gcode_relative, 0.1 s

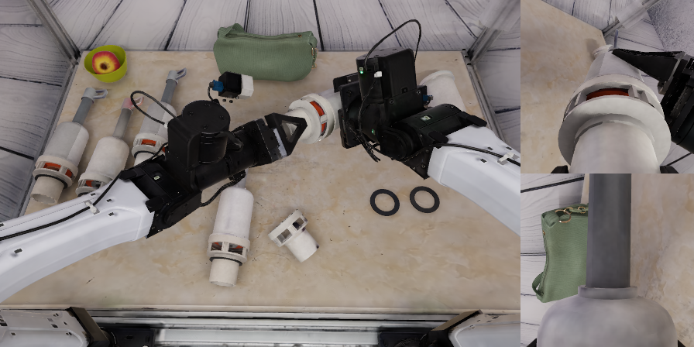R 414 -145 200, 75 15 -65, -61 -23 -76, 70. L 332 -35 236, 60 -76 -27, -31 -53 79, 51. Camera 5 1 695, 47 2 -88, 1 -100 -1

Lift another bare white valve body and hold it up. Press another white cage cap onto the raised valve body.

T1 G91 G1 X0.3 Y-0.6 Z-0.1 A0.0 B0.0 C0.0 S54.4
T2 G91 G1 X0.2 Y-0.5 Z0.1 A0.0 B-0.1 C-0.2 S35.0
